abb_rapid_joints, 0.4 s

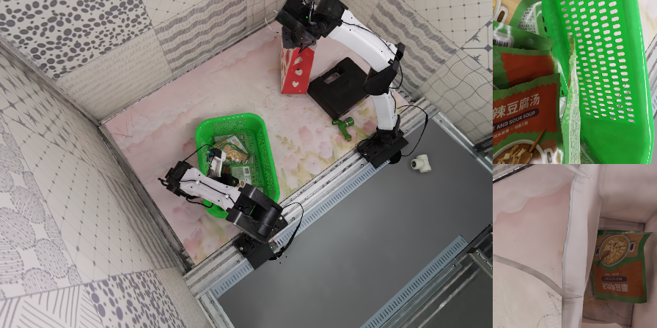R joints 29 123 143 -87 28 51, 444 -148 280, 52 -25 -82, -46 -89 -3, 25. L joints 24 88 62 -91 34 68, 185 283 139, -13 -69 -72, -52 -57 64, 4. Camera -15 389 1033, 24 -19 -95, -59 -81 1
T_ROB_R: MoveAbsJ [28.9,122.6,143.2,-87.2,28.3,51.3], vmax, fine, tool0;
T_ROB_R: g_MoveTo 24.6;
T_ROB_L: MoveAbsJ [24.2,88.0,61.7,-91.4,34.4,67.5], vmax, fine, tool0;
T_ROB_L: g_MoveTo 4.0;

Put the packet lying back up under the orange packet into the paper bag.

T_ROB_R: MoveAbsJ [27.4,122.8,136.4,-80.2,28.4,48.8], vmax, fine, tool0;
T_ROB_R: g_MoveTo 23.6;
T_ROB_L: g_MoveTo 0.0;
